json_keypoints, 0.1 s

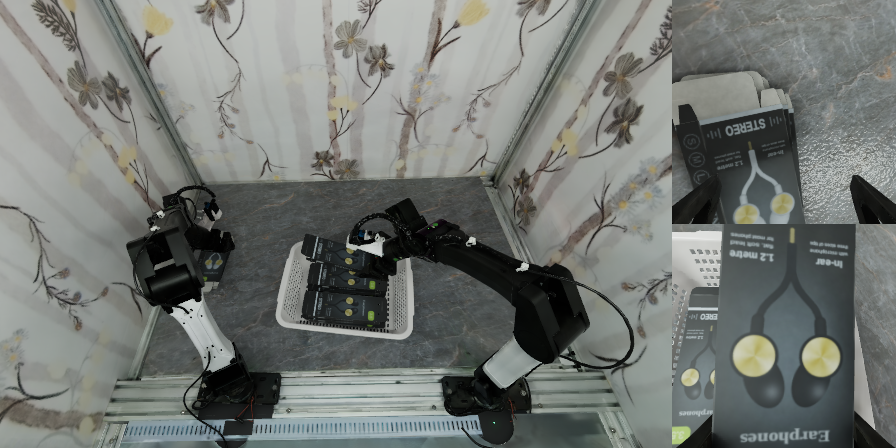R 283 -7 151, 10 66 -74, 99 -11 4, 70. L 398 448 52, 33 -21 -92, -17 -97 16, 94. Camera -155 44 883, 61 3 -79, 2 -100 -2
{"right": {"points": [270.8, -86.9, 240.3, 238.5, -2.3, 149.5, 328.1, -12.2, 153.3]}, "left": {"points": [358.1, 473.3, 162.2, 388.1, 392.4, 61.2, 407.4, 503.3, 42.6]}}

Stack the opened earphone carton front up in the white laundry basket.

{"right": {"points": [271.6, -82.9, 232.6, 238.3, -12.0, 133.3, 317.9, -19.7, 133.3]}, "left": {"points": [363.0, 477.4, 164.6, 378.4, 405.7, 53.5, 390.3, 519.5, 41.4]}}
